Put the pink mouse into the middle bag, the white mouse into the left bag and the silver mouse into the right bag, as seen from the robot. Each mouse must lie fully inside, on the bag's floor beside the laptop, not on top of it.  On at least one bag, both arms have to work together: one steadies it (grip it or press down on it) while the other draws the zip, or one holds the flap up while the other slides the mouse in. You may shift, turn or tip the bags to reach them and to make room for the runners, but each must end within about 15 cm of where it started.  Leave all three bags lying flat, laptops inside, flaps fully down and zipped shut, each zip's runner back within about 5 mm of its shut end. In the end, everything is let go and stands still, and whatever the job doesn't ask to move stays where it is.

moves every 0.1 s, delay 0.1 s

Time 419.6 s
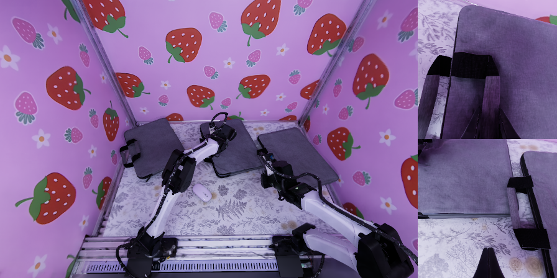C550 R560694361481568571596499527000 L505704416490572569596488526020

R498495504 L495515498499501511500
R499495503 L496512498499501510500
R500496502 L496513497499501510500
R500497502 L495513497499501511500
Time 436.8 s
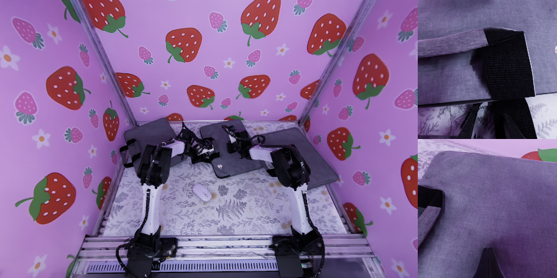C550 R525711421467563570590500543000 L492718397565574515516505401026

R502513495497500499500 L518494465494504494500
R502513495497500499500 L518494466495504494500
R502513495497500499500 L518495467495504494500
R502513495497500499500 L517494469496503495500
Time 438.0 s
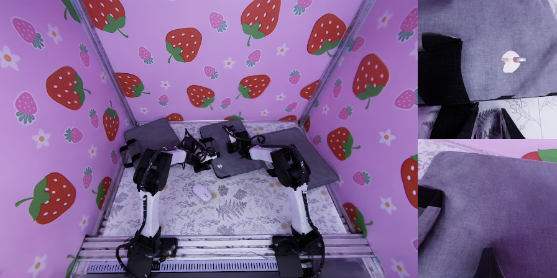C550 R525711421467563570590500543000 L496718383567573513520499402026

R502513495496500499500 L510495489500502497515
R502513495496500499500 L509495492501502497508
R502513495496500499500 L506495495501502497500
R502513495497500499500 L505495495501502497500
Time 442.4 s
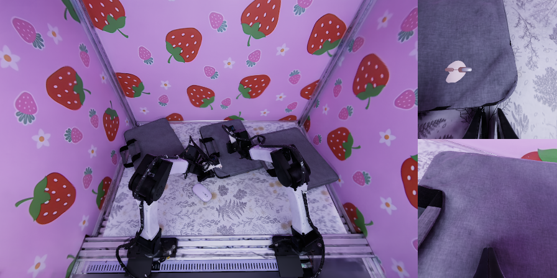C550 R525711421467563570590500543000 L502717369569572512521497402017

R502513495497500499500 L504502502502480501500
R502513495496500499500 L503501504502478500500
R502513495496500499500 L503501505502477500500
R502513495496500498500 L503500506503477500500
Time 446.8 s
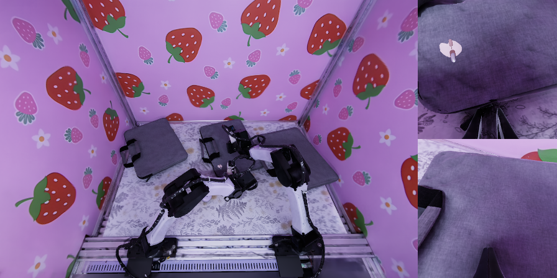C550 R525711421467563570590499543000 L522718365496573568600504502017

R502513495496500499500 L503498505503499498500
R502513495496500499500 L503498503
R502513495496500499500 L503498502
R502513495496500499500 L503498502
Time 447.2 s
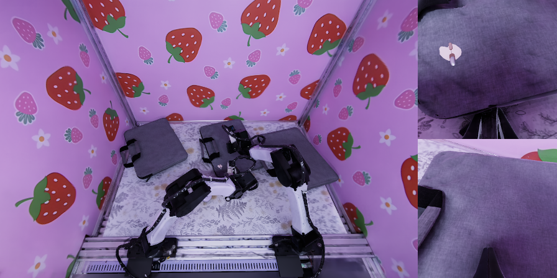C550 R525711421467563570590499543000 L522718366495572570600504503017

R502513495496500499500 L503498502
R502513495496500499500 L503498502
R502513495496500499500 L503498501
R502513495496499499500 L502499501
R502513495496499499500 L502499501
R501513494496499499500 L502498501
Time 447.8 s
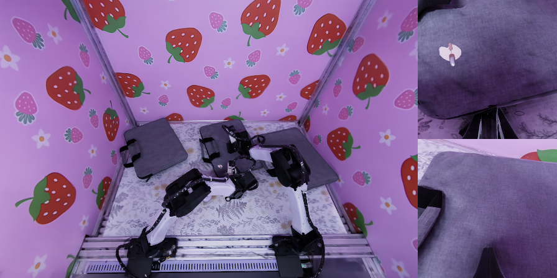C550 R525711421467563570590499543000 L522718366496571570600503503017

R501513494496499499500
R501513494496499499500
R501514494496499499500
R501513494496499499500 L501499500500500500506
R501513494496499499500 L500499500500500500506
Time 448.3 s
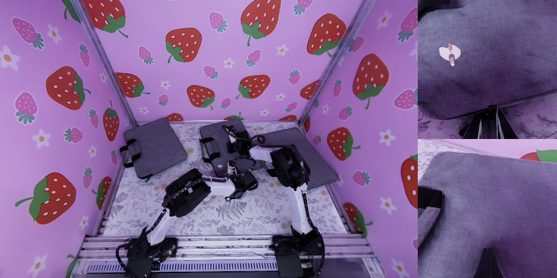C550 R525711421467563571590499543000 L523718366497571570600502503019

R501513494496499499500
R501513494496499499500 L498499500
R501513494496499499500 L498499500
R501513494496499499500 L498499500
R501513494496499499500 L496497497
R501514494496499499500 L494494493
R501513494496499499500 L493489490500500501506
R501513494496499499500 L492484487500500501506
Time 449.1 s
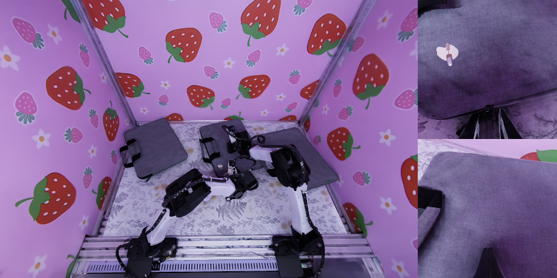C550 R525711421467563571590499543000 L524718366498571570600501502025

R501513494496499499500 L491476485500500502508
R501513494496499499500 L489473483499499504505
R501513494496499499500 L488482484498499505500
R501513494496499499500 L486492487496499507500
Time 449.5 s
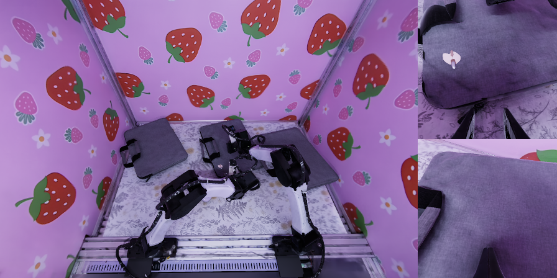C550 R525711421467563571591499543000 L525710363501569573600496502032

R501513494496499499500 L484500491496499507500
R501513494496499499500 L484502493496499507500
R501513494496499499500 L484502493496499507500
R501513494496499499500 L485502493496499507500
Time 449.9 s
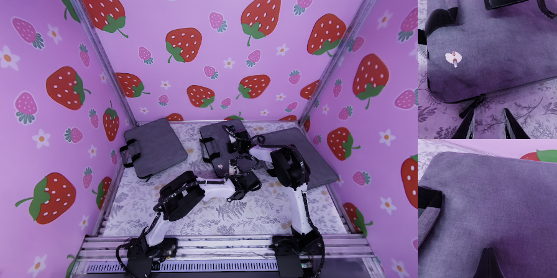C550 R525711421467563571591499543000 L525709363501569572600497502032

R501513494496499499500 L486501494497500507500
R501513494496499499500 L489501495498500505500
R501513494496499499500 L491501496498500504500
R501513494496499499500 L493502497499500503500
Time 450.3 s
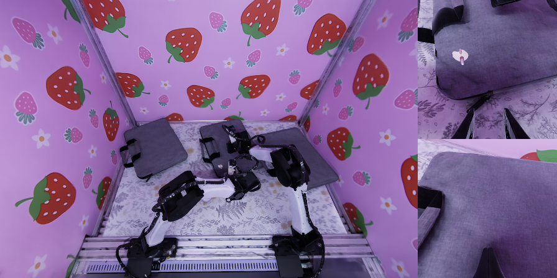C550 R525711421467563571591499543000 L523709362498570571600500503032

R501513494496499499500 L495504498
R501513494496499499500 L497504499
R501513494496499499500 L498503499
R501513494496499499500 L499503500
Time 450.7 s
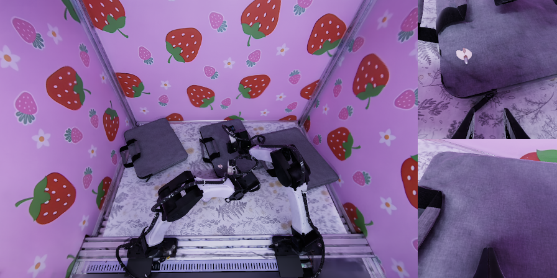C550 R525711421467563571591499543000 L522709361497571570600502503032

R501513494496499499500
R501513494496499499500
R501514494496499499500
R501513494496499499500 L489498497
R501513494496499499500 L477495493
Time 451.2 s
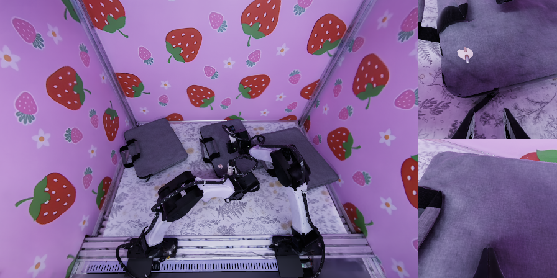C550 R525711421467563571591499543000 L521710361496571570600503503032

R501513494496499499500 L468490491
R501513494496499499500 L470483493
R501501494496499499500 L471482500501500497500
R501488494496499499500 L470485504
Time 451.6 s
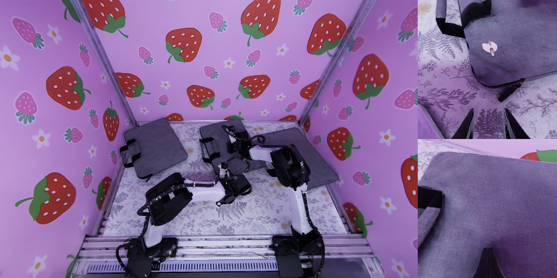C550 R525711421467563571591499543000 L509707357495571570600503503032

R501481494496499499500 L470488513
R501473494496499499500 L470490520
R501466495 L473490525499503498500
R501466498 L486493517499504498500
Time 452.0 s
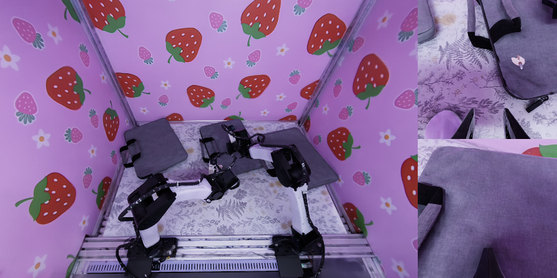C550 R525711419469568566590499543000 L496703362492570571600504507032

R501458502503500502500 L489493517499505497500
R500451505505500503500 L487493520498506497500
R500444507506500503500 L480492525498505497500
R499443510508500504500 L485492522499505497500
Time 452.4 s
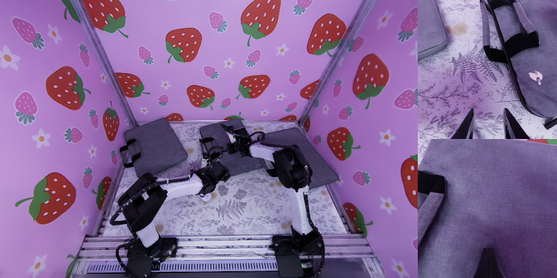C550 R526711416471574561590500544000 L487700369491570570600504508032

R495438507510500505500 L488492521499506497500
R491433503512499506500 L488492522499507497500
R487428500513498507500 L482491527499506497500
R489428506515499508500 L488492521499505496500
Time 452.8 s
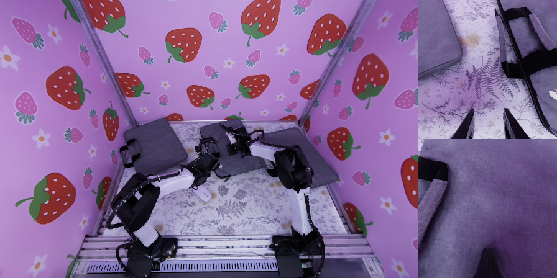C550 R526711410472579554589500546000 L478698376491571570600505508032

R492429516517501509500 L502493512500506496500
R495431523518502509500 L513494505500507496500
R495433524518502509500 L513493505501506495500
R495432525519502510500 L512493506501505495500
